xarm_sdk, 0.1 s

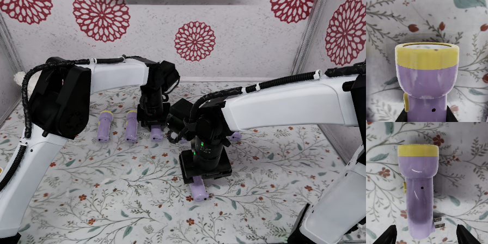R 193 -112 65, 20 1 -98, 16 -99 2, 64. L 431 14 22, 20 -2 -98, 1 -100 3, 36. Camera -190 -38 574, 76 -5 -65, -5 -100 1
right.set_servo_cartesian([193.2, -112.5, 64.9, 178.6, -11.2, 9.4])
right.set_gripper_position(580)
left.set_servo_cartesian([430.6, 13.5, 22.4, 178.4, -11.4, 1.2])
left.set_gripper_position(329)

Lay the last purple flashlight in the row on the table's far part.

right.set_servo_cartesian([200.4, -103.3, 55.9, 179.0, -11.5, 9.4])
right.set_gripper_position(584)
left.set_servo_cartesian([430.7, 14.7, 30.0, 178.7, -11.3, 1.1])
left.set_gripper_position(577)
